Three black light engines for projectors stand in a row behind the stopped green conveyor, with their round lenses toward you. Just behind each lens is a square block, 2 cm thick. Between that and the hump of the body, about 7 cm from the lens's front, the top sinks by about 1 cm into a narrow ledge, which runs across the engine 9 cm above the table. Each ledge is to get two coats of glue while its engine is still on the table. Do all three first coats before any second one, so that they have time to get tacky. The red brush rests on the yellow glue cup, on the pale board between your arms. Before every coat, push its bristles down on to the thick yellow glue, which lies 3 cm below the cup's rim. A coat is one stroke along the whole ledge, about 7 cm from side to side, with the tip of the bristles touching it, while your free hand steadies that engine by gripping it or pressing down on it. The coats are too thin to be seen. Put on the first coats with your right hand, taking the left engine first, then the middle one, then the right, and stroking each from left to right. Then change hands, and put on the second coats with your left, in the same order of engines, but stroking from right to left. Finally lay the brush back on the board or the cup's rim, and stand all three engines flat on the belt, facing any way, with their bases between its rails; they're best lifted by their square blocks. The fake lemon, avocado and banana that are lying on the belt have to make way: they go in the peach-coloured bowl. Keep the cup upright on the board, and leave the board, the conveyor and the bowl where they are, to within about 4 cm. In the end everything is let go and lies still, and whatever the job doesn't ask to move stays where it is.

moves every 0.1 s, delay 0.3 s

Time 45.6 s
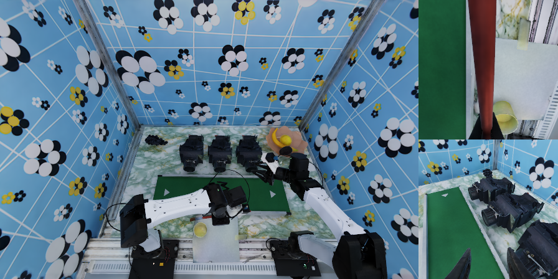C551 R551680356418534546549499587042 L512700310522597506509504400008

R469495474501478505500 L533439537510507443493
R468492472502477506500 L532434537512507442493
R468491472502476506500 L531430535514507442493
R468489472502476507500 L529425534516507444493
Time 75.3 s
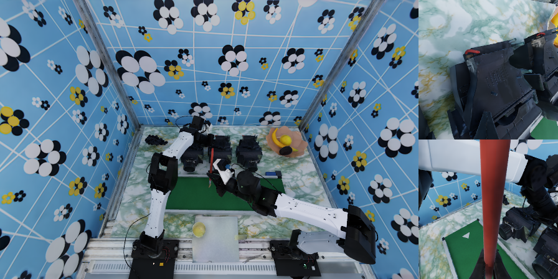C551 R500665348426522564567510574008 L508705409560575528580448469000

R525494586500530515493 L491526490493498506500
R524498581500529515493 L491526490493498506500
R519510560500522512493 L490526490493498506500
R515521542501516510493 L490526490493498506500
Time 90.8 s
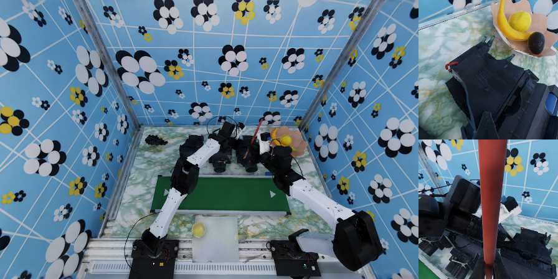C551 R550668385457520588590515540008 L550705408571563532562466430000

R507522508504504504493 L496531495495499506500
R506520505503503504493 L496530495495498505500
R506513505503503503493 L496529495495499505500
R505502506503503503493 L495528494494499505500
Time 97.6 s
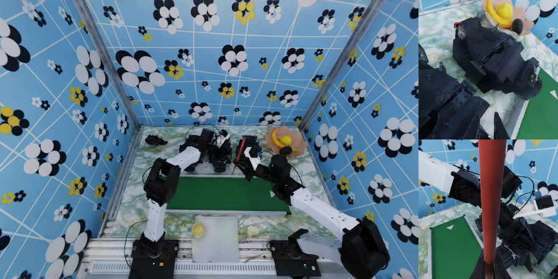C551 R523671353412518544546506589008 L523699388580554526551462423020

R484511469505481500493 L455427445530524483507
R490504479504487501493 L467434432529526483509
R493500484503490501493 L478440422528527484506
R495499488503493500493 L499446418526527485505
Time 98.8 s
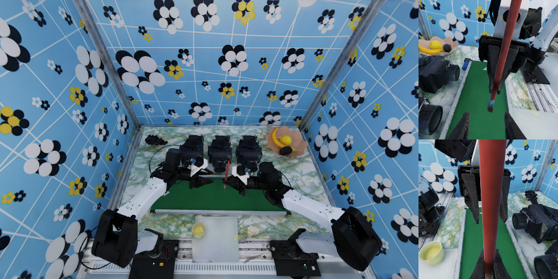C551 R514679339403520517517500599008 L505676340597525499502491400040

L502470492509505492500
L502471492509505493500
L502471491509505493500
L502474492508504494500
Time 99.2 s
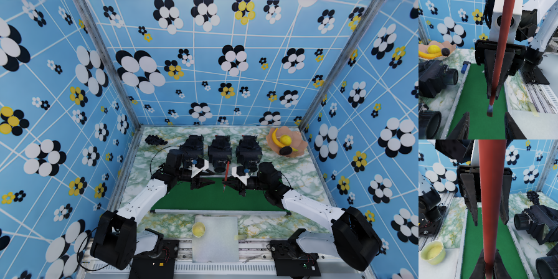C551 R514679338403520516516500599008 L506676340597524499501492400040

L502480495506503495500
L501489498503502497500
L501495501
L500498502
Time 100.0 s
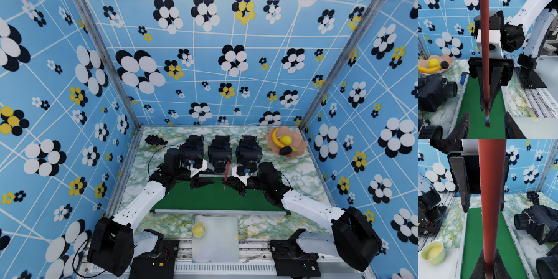C551 R514679338403520516516500599008 L506668337598517496496500400040

L500502502
L500502501
L500502501
L500502501
L500502501
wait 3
L509503501500497500500
L518506500501495500500
L529509500501496500500
L534512501500497500500
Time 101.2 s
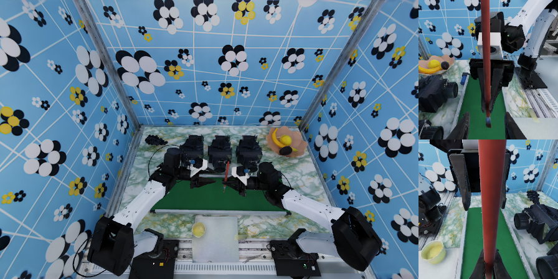C551 R514679338403520516516500599008 L507668337598517496496500400040

L529510505499498500500
L523507506499499500500
L512502506
L506496506503498499500
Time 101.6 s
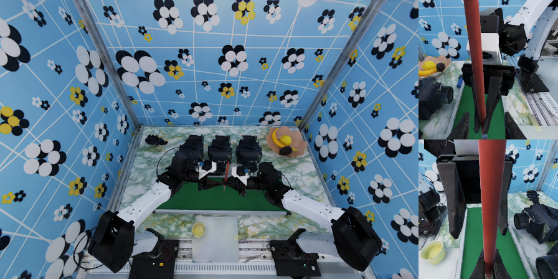C551 R514679338403520516516500599008 L517671335598518494494498400040

L502493504504498498500
L502492504504499498500
L501493503504499498500
L501494502503499499500
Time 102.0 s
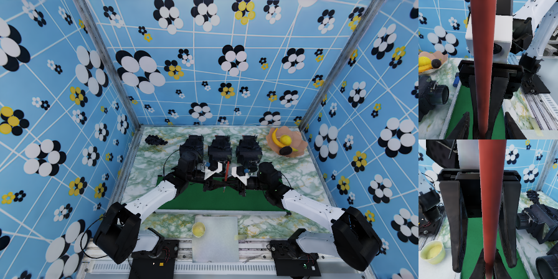C551 R514679338403520516516500599008 L520673336598519494495496400040

L501495502503499499500
L501496501
L501497500
L500498500
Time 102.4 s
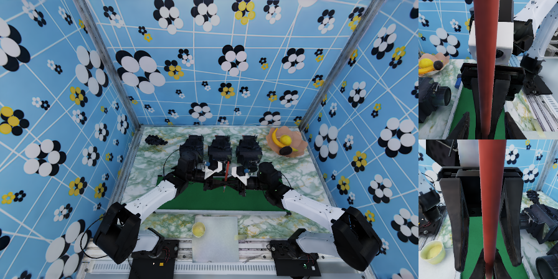C551 R514679338403520516516500599008 L520672337598518495496497400040

hold
hold
L500500500500500500460
L500500500500500500460
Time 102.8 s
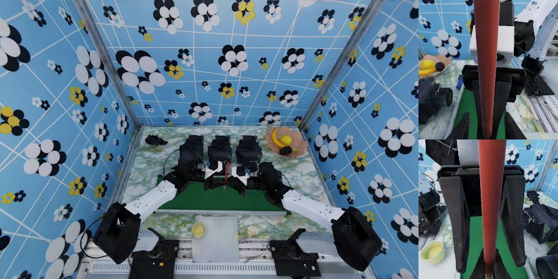C551 R514679338403520516516500599008 L520672337598518496496498400040

L499500500500500500482
L500500500500500500493
L500500500500500500493
L500500500500500500493
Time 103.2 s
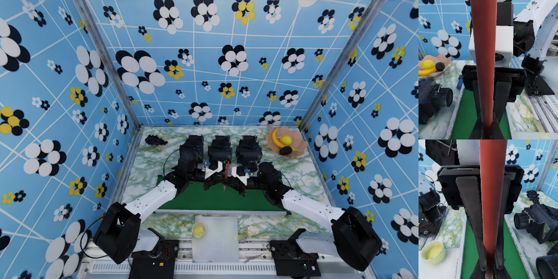C551 R514679338403520516517500599008 L520672337598518496496499400008

R500500500500500500528
R500499500500500500528
R500500501500500500520
hold
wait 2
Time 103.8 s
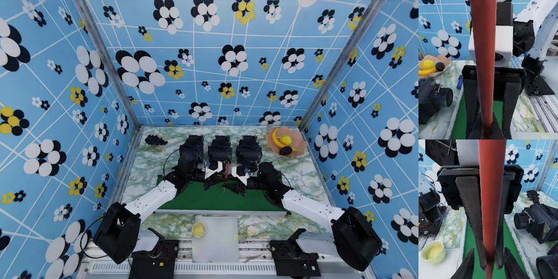C551 R514679338403520516517500599034 L520672337598518496496499400008

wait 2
R509498500500502500500
R517496500500505500500
R531494507498511499500
R541490515497517499500
R518497536493517497493 L495498493499498501493
R490509551487514495493 L491497486499495503493
R468517564483511494491 L480494468498490506493
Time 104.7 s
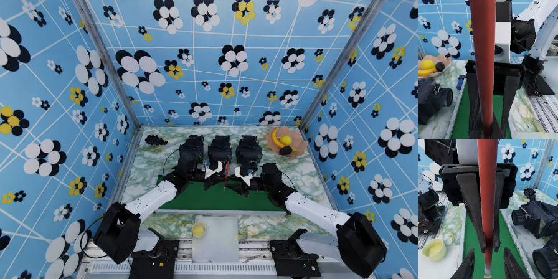C551 R521677340405520524524500597034 L520672337598518496496499400008

R461515569484511494494 L472499453495486509493
R462508566486512496491 L464504443492482513493
R461501566488512497494 L460509442489478516493
R460505566487512496492 L459519447486476519493
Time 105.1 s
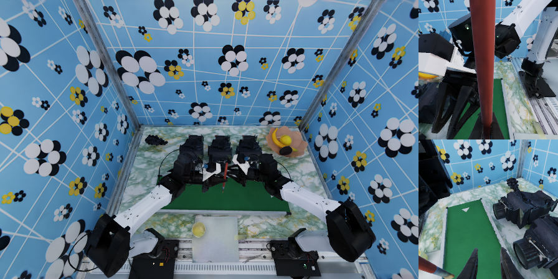C551 R515684358410532531537513592023 L516664329598518503503505400008

R461511565485512495494 L458529453484474521493
R462514564484512494493 L465544472485475520493
R463515562483512494500 L472554489488476519493
R465515558483511494500 L480559509492478515493
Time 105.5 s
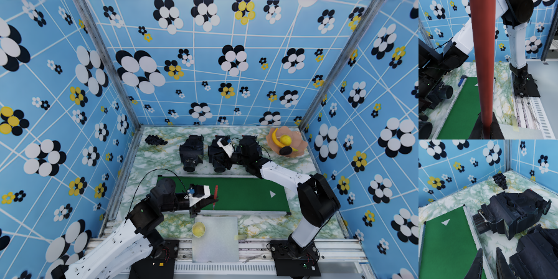C551 R502686381415539536546520586012 L505656304596522515514505401008

R468516553483511494500 L487561517495482512493
R476523539483509493492 L492550518497487509493
R483529527484508491492 L496536513499491505493
R493532511486505491500 L498520509499494503493
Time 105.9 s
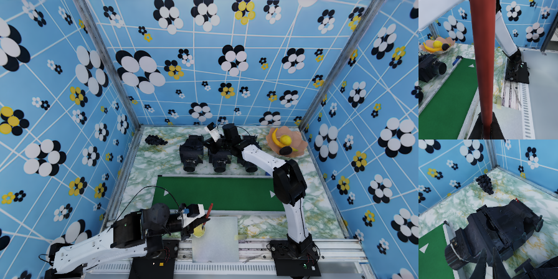C551 R488689403421546539555528578007 L499669297591535524526499403008

R499529501489503492500 L500513507500496501493
R503519495492502494500 L501507505
R501507496496502497500 L501507504
R499497499 L501507505
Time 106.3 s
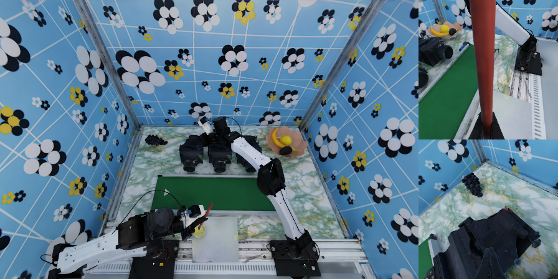C551 R484697411426556537561533572000 L497676299588539528531499405008

R497495500 L501507504
R497494500 L501506504
R497494500 L501502503
R497494500 L501500502
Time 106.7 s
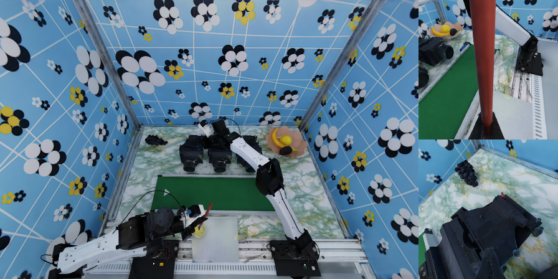C551 R485701410429560536563534570000 L497677300587539529532500405008

R498496501
R499497501
hold
R500503500 L500502500
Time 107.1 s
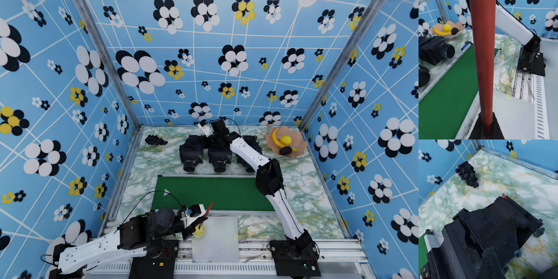C551 R484699409429560536564534569000 L498677300587538530533500406008

R501504500 L500502500
R501504500 L500502500
R501504500
R500504500
R500503500
R501503500
R501503500
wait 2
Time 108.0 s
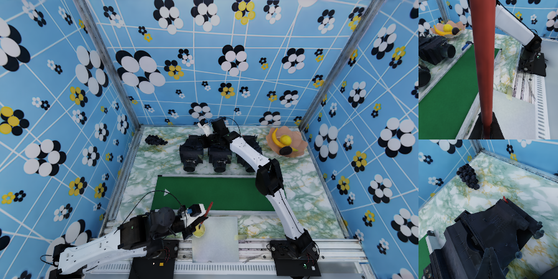C551 R484698410428559537564534569000 L498678301587539531533500406008

hold
hold
hold
hold
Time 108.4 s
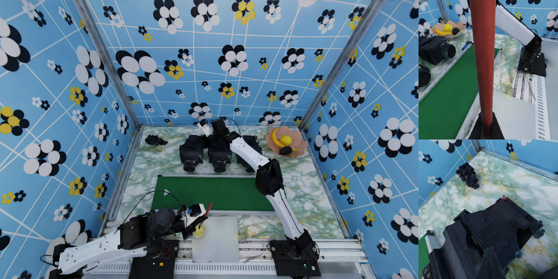C551 R484699410429560536564534569000 L498678301587539531534500406008

R500498501
R500498501
R500498501 L501504500499500502493
R500498501 L502506501499500503493
R500498501 L504508501499500504493
R500498501 L503507501499500503493
R500498501 L503506500499500502493
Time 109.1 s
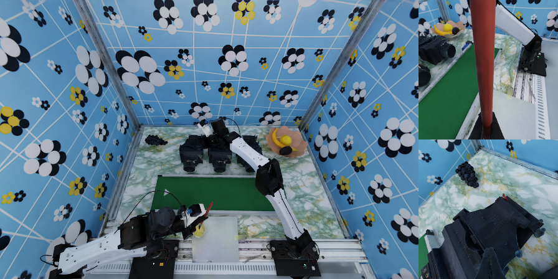C551 R484700409429560536564534569000 L498678301586540531534500406008

R500498500 L503506500499500502493
R500498500 L504506500499500502493
R500498501 L504505500
L504504500499501501493
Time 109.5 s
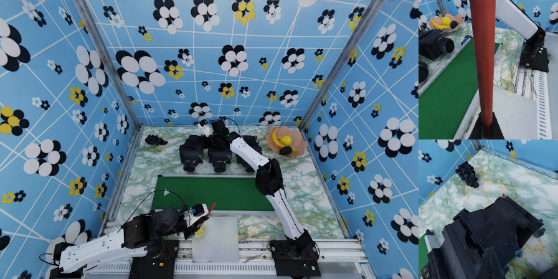C551 R484700409429560536564534569000 L499681301585544530534500406008

L505503500499501501493
L506503501499501501493
L505502501
L505502500500500500493
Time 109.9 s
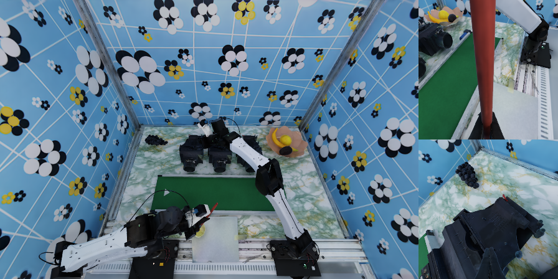C551 R484699410429560536564534569000 L499684302583548530534500406008

L505502499500501500493
L506503499500501501493
L505503500
L505503499500501501493
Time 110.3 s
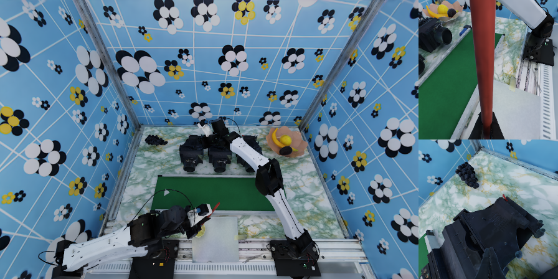C551 R484699410429560536564534569000 L500687302581551530534500406008

L505503499500501501493
L506504499499501501493
L505502500
L505502499500501500493
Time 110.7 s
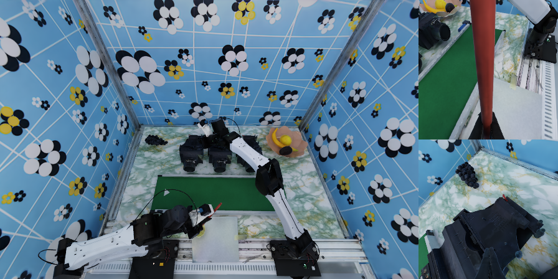C551 R484699410429560536564534569000 L501689302579554529534500406008

L505503499500501500493
L505504499500501501493
L505504499
L505503499500501500493
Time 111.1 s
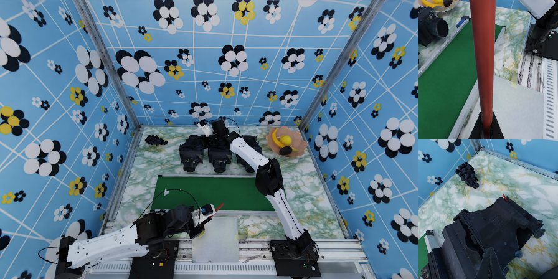C551 R484699410429560536564534569000 L502691303578556528534500406008

L505503499500501500493
L505504500499501501493
L505503499
L504504498
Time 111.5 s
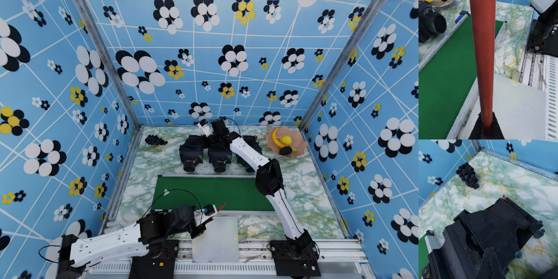C551 R484699410428559537564534569000 L503694303576559528534500406008

L503503498500501500493
L503504499
L504502499
L503504498500501500493
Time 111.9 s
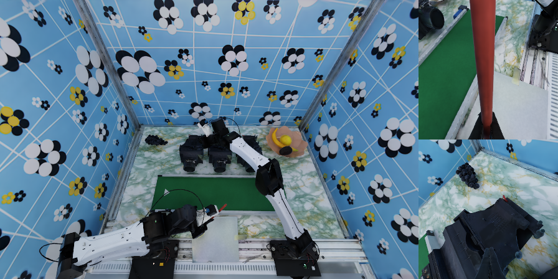C551 R484699410428559537564534569000 L503697303575561527534500406008

L500500500
hold
hold
hold
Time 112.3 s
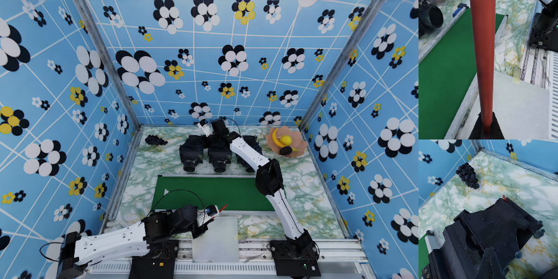C551 R484699410428559537564534569000 L504697303574561527534500406008

hold
L498492499
L496484498
L495470497
L494456497
L495443498501500499493
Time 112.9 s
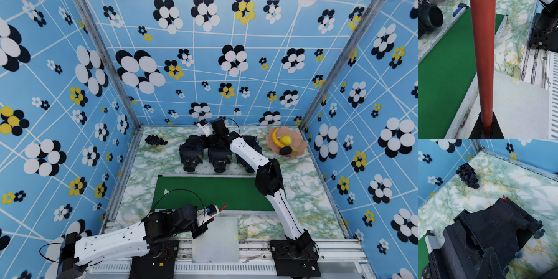C551 R484699410428559537564534569000 L503697303574562527534500406008

L494439499
L488445519502494498493
L483454538502488496493
R500507499499499498500 L477465557503483493493
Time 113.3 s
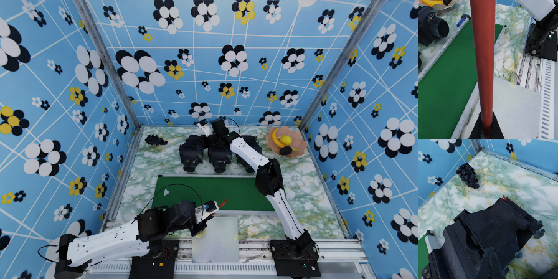C551 R484699410428559537564534569000 L503680304576559528535500406008

R499514499498499497500 L478465561505484490493
R499521499498499495500 L483462563507486487493
R501530498497499493500 L488454564510487484493
R501531497497499494500 L491451567512488482493
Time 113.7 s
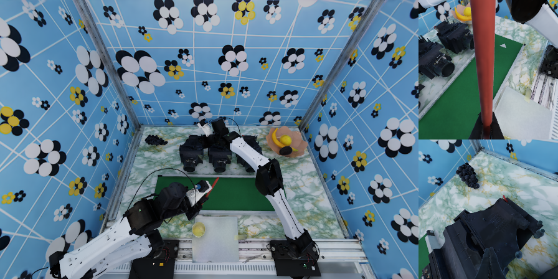C551 R484698410428559537564534569000 L495670322570555546556499417008

R501527498498500495500 L491449571514487481493
R502522497499500495500 L489453574515485480493
R503522496498500495500 L487455577516484479493
R504526494497500495500 L485460578517482479493
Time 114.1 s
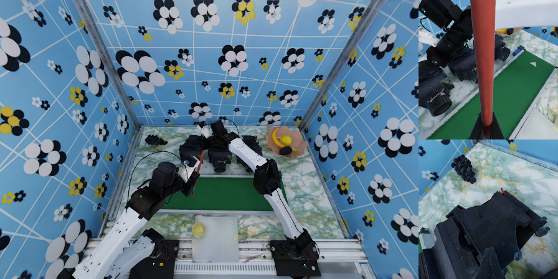C551 R484705410430563534564534569000 L488664346563546563572495431008

R505528492496500494500 L483461580518481479493
R505528492496500494500 L484468576518481481493
R506527490495500493500 L481473573517481482493
R506527490494500493500 L485480553516485485493
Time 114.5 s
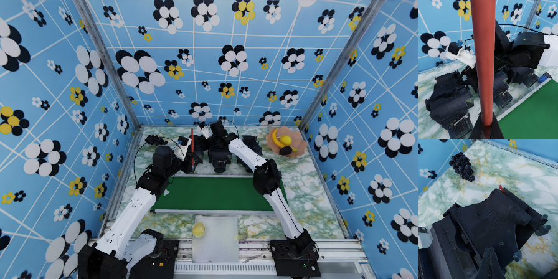C551 R484706410430562535564534569000 L482663371554533577584488446008

R506527489494500493500 L489486536515489488493
R506527489494500493500 L495493518514493491493
R506527489494500493500 L497505509511496494493
R507527489494500493500 L498509505508497496493
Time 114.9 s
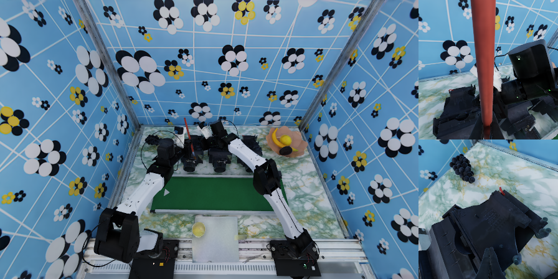C551 R484706410430562535564533569000 L478666390545523586589481459008

R507526489493500493500 L499505504507498496493
R507526489493501493500 L499495504507498497493
R507526489493501493500 L499495503505499498493
R507526489493501493500 L499492502504499498493
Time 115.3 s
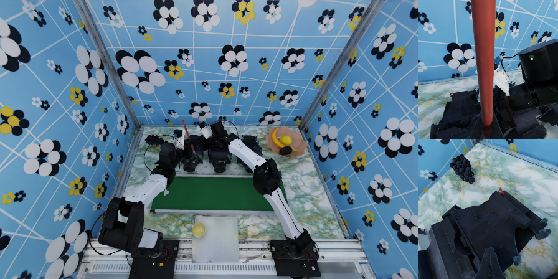C551 R484706411429561535564533570000 L478672391543517589590480460008

R506526489492501493500 L499490502504499498493
R506526489492500493500 L499492501503499498493
R506526489492500493500 L500493501503499498493
R506526489492500493500 L499494501
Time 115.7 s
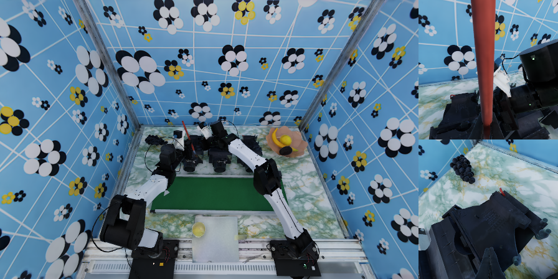C551 R484706411429561535563533570000 L478673392543515589589481460008

R506526489493501493500 L499496501
R506526490493501494500 L500498500
R506526489492500494500
R506526489492500494500
